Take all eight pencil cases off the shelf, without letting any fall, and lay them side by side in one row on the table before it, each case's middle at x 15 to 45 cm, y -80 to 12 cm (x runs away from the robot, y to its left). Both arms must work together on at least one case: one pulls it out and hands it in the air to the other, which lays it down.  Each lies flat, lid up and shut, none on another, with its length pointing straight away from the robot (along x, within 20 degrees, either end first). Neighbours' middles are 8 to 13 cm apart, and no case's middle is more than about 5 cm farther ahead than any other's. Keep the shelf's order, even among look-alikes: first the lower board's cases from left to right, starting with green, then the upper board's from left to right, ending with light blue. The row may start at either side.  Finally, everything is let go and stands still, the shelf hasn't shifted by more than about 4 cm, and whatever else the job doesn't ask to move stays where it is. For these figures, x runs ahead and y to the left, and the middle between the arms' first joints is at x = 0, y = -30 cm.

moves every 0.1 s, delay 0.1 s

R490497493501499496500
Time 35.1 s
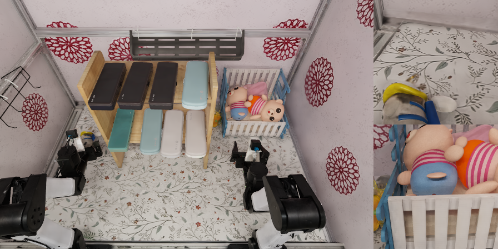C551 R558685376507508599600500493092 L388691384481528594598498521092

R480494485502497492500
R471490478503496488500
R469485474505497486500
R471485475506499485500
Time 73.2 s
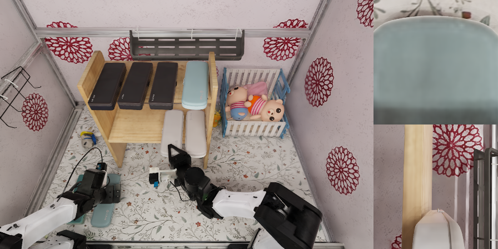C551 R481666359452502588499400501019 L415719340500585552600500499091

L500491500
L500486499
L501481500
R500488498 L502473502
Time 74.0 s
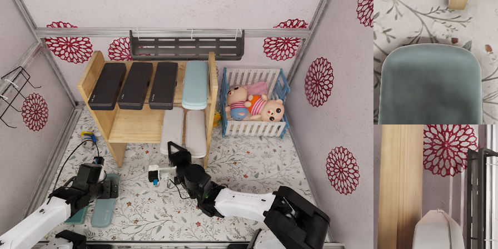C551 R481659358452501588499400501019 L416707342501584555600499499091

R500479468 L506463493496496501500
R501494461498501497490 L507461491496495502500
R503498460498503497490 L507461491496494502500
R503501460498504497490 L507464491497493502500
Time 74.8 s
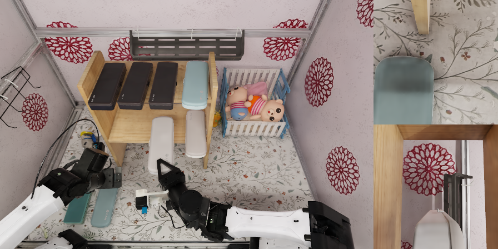C551 R475649331447500585499400500019 L425683340500584554600498503091

R498517467499505499490 L507473494498493503500
R499513477500505500490 L503479496498494502500
R502518480500504501490 L505480496499493502500
R503522480500503502490 L508478495498493503500
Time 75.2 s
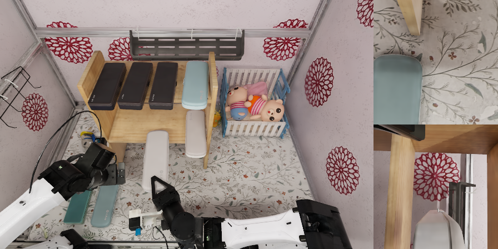C551 R472653321447502585497400500019 L429676339499585553600497506091

R502526476500501502490 L512474496499493503500
R503532479499498502490 L515475497500493502500
R507534485499498503490 L515479496499492503500
R509534490499498504490 L515482496499492503500
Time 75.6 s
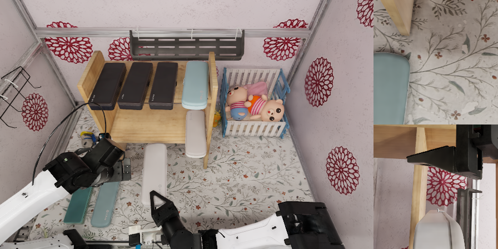C551 R471665313444503583494400499019 L437668338498585552600497509091

R507534493499496505490 L522486498499491503500
R505532495499494506490 L527490499500490503500
R503524496498494507490 L523493500500491503500
R496514498498494507490 L521499502500492503500
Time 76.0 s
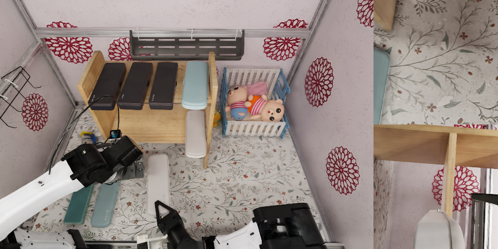C551 R473677311441504581492400499019 L447665338496586551599498512091

R491505501498494508490 L516501503501492503500
R490505502499495507490 L516502503501493503500
R492506503499496505490 L515502503502495503500
R495502501499497504490 L508500503502496502500
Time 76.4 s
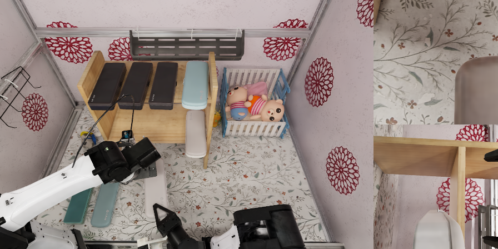C551 R471682311436503577495400499019 L454667338493586550599499517091

R494497502499497504490 L505499504502496502500
R492496503499497504490 L505498504502496502500
R491498504499498503490 L507499504502497503500
R490499503 L506501503501498503500
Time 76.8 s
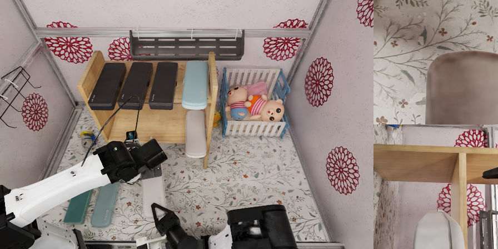C551 R469682312435502576497400500019 L458668339492586550598498519091

R490499503499498502490 L505501504501498503500
R491499503 L505500504502498502500
R492499504 L506499504502498502500
R494500502 L504498503502498502500
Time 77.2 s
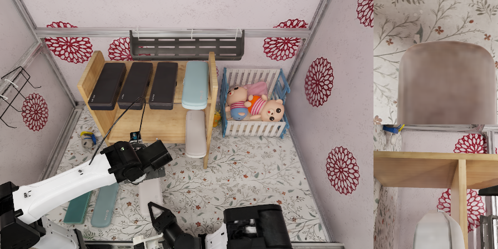C551 R466682313433501575497400500019 L460669339491586550598499520091

R496500502 L502497504502498502500
L500496504502499502500
L499496503502499503500
L499496503502499503500
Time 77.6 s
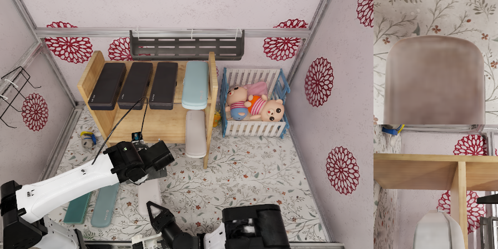C551 R465682313433501574498400500019 L461670339491586550598499520091

L499496503502499503500
L499498502
L497500501
L497500500
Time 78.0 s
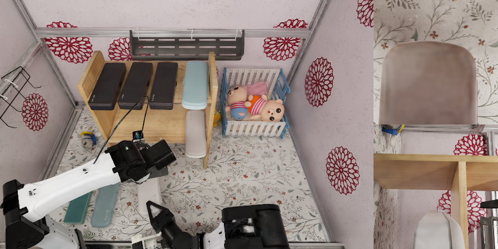C551 R465682314433501575498400500019 L461669340490585551598499521091

L498500499
hold
hold
hold
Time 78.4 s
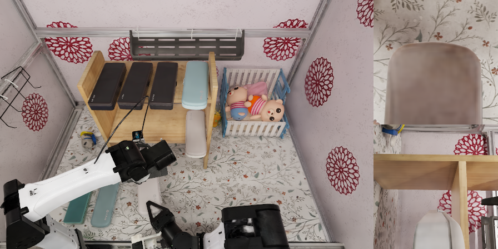C551 R465682314433501575499400501019 L461669340488585551598500521091

hold
L501509500
L501518500
L500526500
L501527500
L503521501
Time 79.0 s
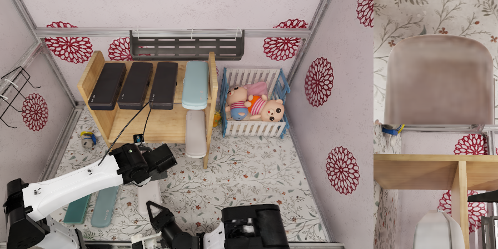C551 R465682314433501575499400501019 L460675340486586550598504521091

L504516501501501497500
L503511501501501497500
L502510501501501497500
L502509500
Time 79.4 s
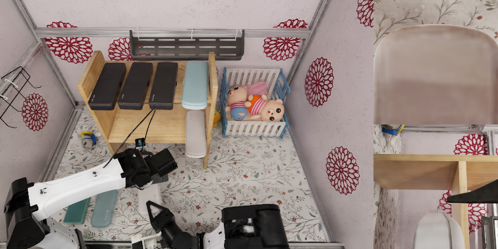C551 R465682314433501575499400501019 L461679340487585550598502521091

L501510500
L500510499
L500510499
L500508499
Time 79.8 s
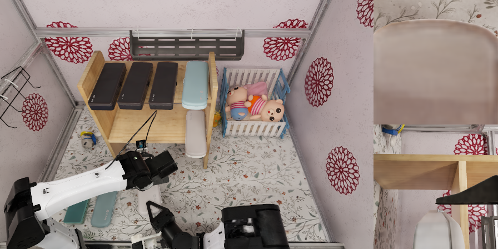C551 R465682314433501575499400501019 L461682340487585550598502521091

L500504499
hold
hold
hold
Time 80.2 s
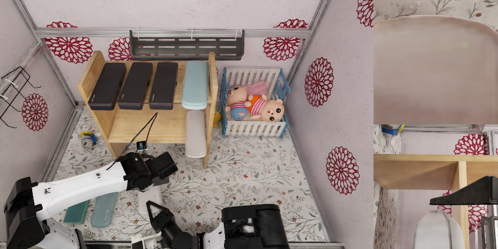C551 R465682314433501575499400501019 L461683340488585551598502521091

L499501498
hold
hold
L501500499500501499460
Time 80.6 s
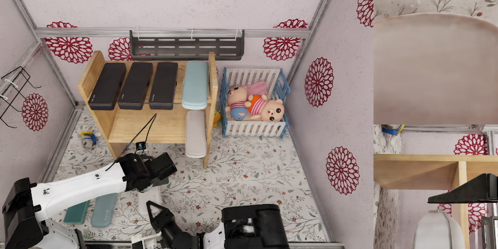C551 R465682314433501575499400501019 L461683340488585551598500521091

L500501499500501500460
L501502499499501500460
L500501499499501500460
L500501499499501501460
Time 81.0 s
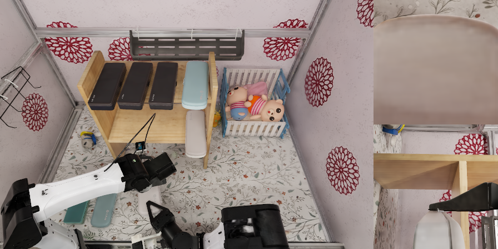C551 R465682314433501575498400500019 L460683340489585552598500521076

hold
R500499499500499500540
R500499499500499500540
R501499500500499500540
R501500500500500500535
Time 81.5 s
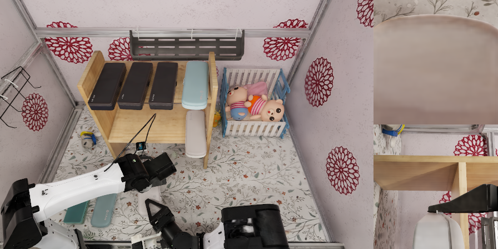C551 R465682313433501574499400500060 L461683340489585551598500520076

R501500500500500500528
R501500500500500500512
hold
hold
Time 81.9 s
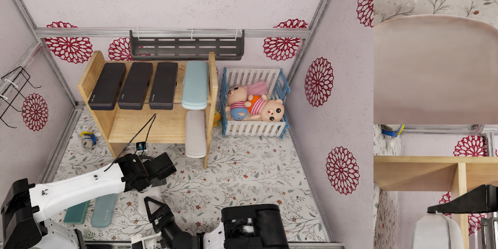C551 R465682314433501574499400500091 L461683340489585551598500520076

hold
R512500503 L494501508
R523499506499501501500 L489501515
R529496509497504503500 L485502517500502500490
R527492510494506507500 L484503517500504499490
R522491511490510510500 L490502510501507498490
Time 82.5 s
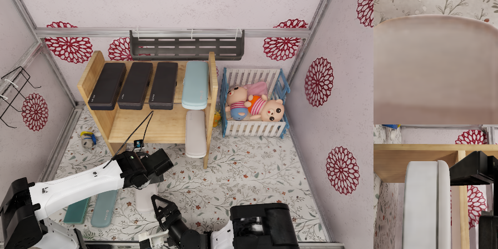C551 R471680315434500575503400502091 L456685344487586550598503520076

R522494513487513510500 L495501506501509498490
R522497514485516510500 L497504503501510498490
R522498515484517511500 L495508502501509498490
R520498516483518511500 L492512500501508498490
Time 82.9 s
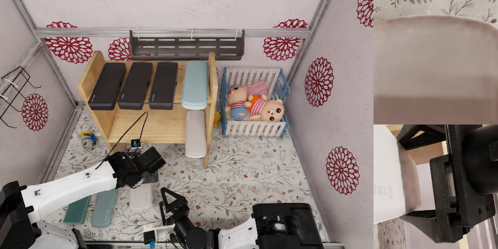C551 R477675318441500581516402512091 L453687344491586550599503514076

R520498516483518511500 L491512500502507497490
R520498516483519511500 L491513500502507496490
R520500516483519511500 L491514501503506496490
R520502515483518510500 L491515502503506496490
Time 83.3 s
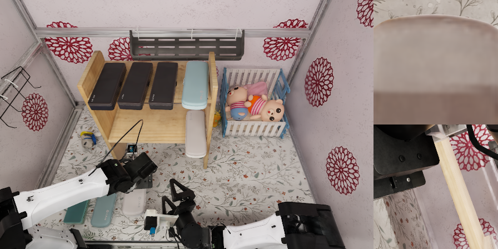C551 R482670323455507589538411526091 L448694342493586550600504507076

R520503514484518509500 L492515502503506496490
R520502514484518509500 L493514502503505496490
R520502513484518509500 L495513502503504496490
R522501513484518510500 L497512503503504496490
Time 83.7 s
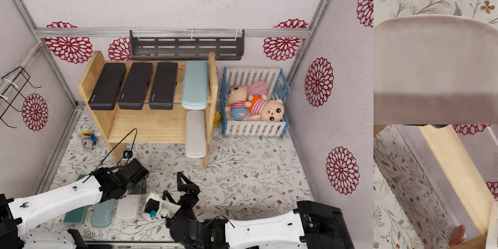C551 R485667327467517593554423533091 L443700340495587550600504503076

R523501513484518510500 L498512504503503496490
R524500513484518510500 L499512505503502496490
R523499512483518511500 L501511505503502496490
R521501510483517511500 L502511505503502496490
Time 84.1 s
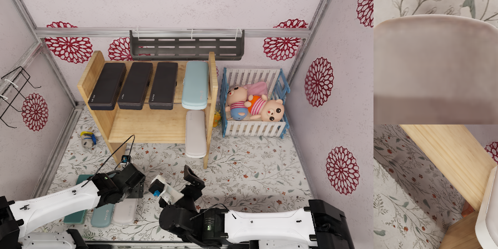C551 R490663332480527594572439533091 L440706339496587550600504501076

R520503509482517510500 L503511506503502496490
R520505509482517509500 L504511506503501496490
R520505509481516509500 L504511506503501496490
R520503508481516509500 L504512506502501497490
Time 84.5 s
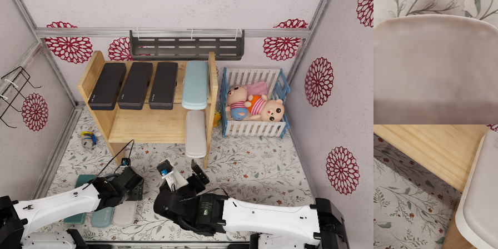C551 R493660336489540591586457529091 L440710339498586551600502500076

R519502507481516510500 L504513506502500497490
R518502506481516510500 L504512506502500497490
R518502505481516510500 L504512506502500497490
R518502505481515509500 L504510505502500497490
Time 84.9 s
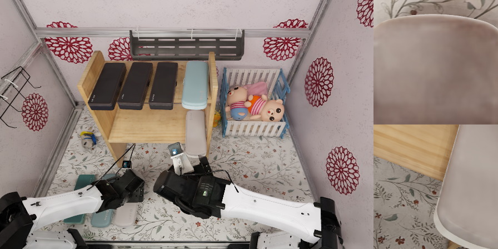C551 R497657340495552585594475521091 L440714339498586551600502500076

R516502503482514508500 L504508506502500497490
R514505501485510505500 L504506505502500497490
R512506499487508503500 L504504505502500498490
R511506498488507502500 L503504504
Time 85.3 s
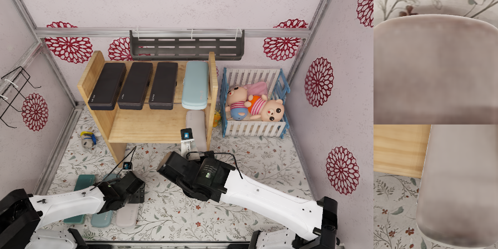C551 R500655342498563577599491511091 L440717339498586551600502500076

R510503500489508502500 L502504504
R509503500490507501500 L502504503
R509503500490507501500 L502505503
R510503500490507501500 L502506503
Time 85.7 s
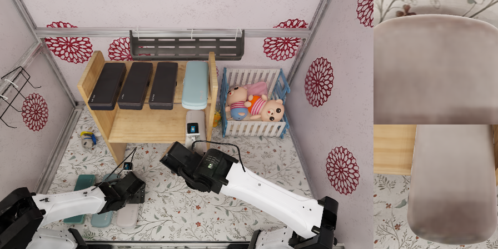C551 R502654344498569572600499504091 L440718340499586551600502500076

R509503499492505499500 L502505503
R507505497494503497500 L502503503
R506506496496501496500 L502501504
R505506497497501495500 L502501504
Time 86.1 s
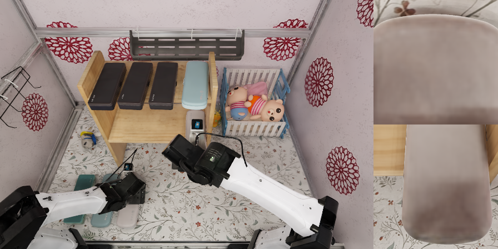C551 R503653344498573568600504499091 L440719340499586551600502500076

R505505498497501495500 L501501503
R505505498497501495500 L501501502
R504504498498500496500
R504502499
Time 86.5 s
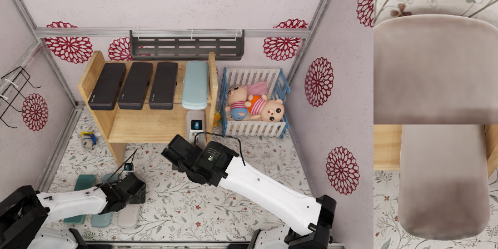C551 R503654344500575567600501499091 L441719340499585552600501500076

R503500499
hold
hold
hold
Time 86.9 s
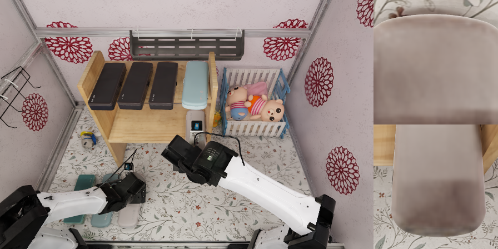C551 R504655343501575566600500499091 L441719341500585552600500500076

hold
R500503508 L499500500500500500517
R500508515 L499500500500500500517
R500515524 L501491498500500500516
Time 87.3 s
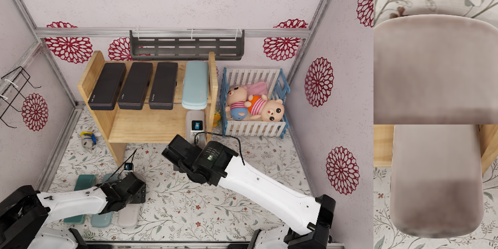C551 R505655344502575566600500498091 L441719341500585552600500500083

R497521529 L503482497
R494518522 L503482497
R491516520500496500500 L505474499
R490514518500496501500 L505474497
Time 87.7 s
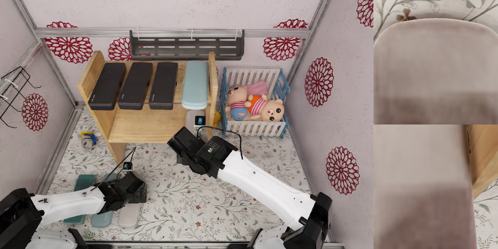C551 R507659352504575566600499495091 L440716340499585552600501500091

R492514518500497501500 L505473496
R494514516 L503475496
R493511510500497500500 L501482497
R493510508500497500500 L499485497
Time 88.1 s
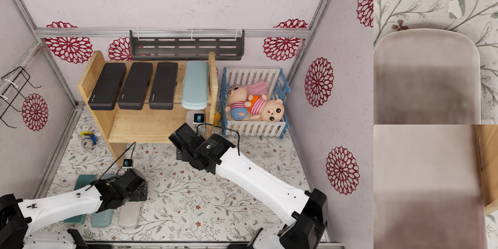C551 R506662357503575566600500496091 L442710339501585552600500499091

R494509508 L499485498
R496511509 L500482499
R496511508 L502481500
R496512508 L502481500
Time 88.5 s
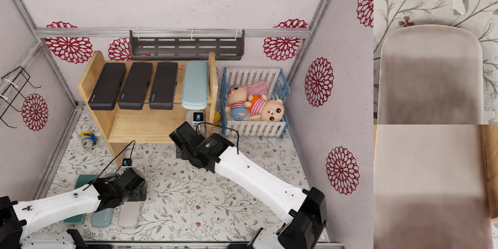C551 R506663359502575566600500497091 L442707338500586551600501499091

R495511508 L502482499
R495510506 L501485500
R495509504 L501487500
R495508502 L501489501
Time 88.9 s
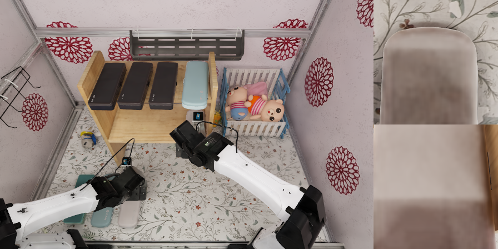C551 R505664360502575566600500497091 L442706338499586551600501499091

R496508502 L501490501
R496507501 L502489502
R496508501 L502489502502499498500
R497506501 L502491502
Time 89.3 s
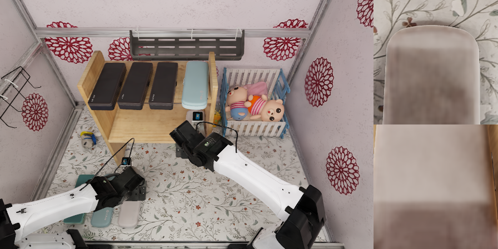C551 R505664360502575566600500498091 L442704338500586551600501500091

R498504501 L501495501
hold
hold
hold
